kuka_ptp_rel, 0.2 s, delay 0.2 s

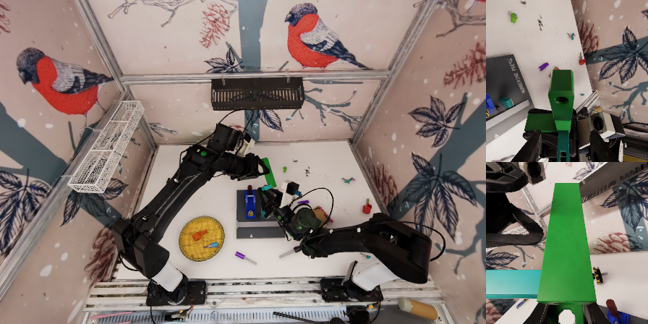R joints 54 88 25 71 19 23, 285 -8 237, 82 57 12, 56 -71 -44, 25. L joints -33 92 98 -53 33 -34, 298 4 321, 17 -77 -62, -27 -64 72, 46. Camera -119 63 883, 64 0 -77, -2 -100 -1

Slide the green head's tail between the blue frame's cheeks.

R: PTP_REL {A1 0.10, A2 -0.01, A3 0.00, A4 0.44, A5 0.14, A6 0.00}
R: GRIP(0.0)
L: PTP_REL {A1 -0.19, A2 0.50, A3 0.08, A4 0.01, A5 0.23, A6 0.30}
L: GRIP(46.2)
